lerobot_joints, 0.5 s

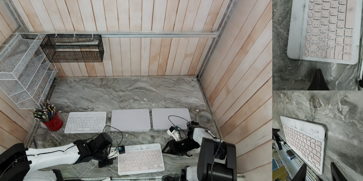R joints -14 80 30 -53 -40 -25, 153 -231 43, -2 67 -74, 8 -74 -67, 41. L joints -56 79 30 -16 11 23, 129 52 32, 8 -47 -88, -99 -16 -1, 0. Camera -119 -60 908, 63 -2 -78, -2 -100 0
{"right_j1.pos": -14.4, "right_j2.pos": 80.1, "right_j3.pos": 29.9, "right_j4.pos": -53.2, "right_j5.pos": -39.7, "right_j6.pos": -24.9, "right_grip.pos": 44, "left_j1.pos": -56.0, "left_j2.pos": 78.5, "left_j3.pos": 30.4, "left_j4.pos": -15.5, "left_j5.pos": 11.3, "left_j6.pos": 22.7, "left_grip.pos": 0}

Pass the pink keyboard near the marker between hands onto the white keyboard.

{"right_j1.pos": -14.5, "right_j2.pos": 81.1, "right_j3.pos": 29.8, "right_j4.pos": -55.6, "right_j5.pos": -40.5, "right_j6.pos": -25.2, "right_grip.pos": 44, "left_j1.pos": -56.0, "left_j2.pos": 78.5, "left_j3.pos": 30.4, "left_j4.pos": -15.5, "left_j5.pos": 11.3, "left_j6.pos": 22.7, "left_grip.pos": 0}
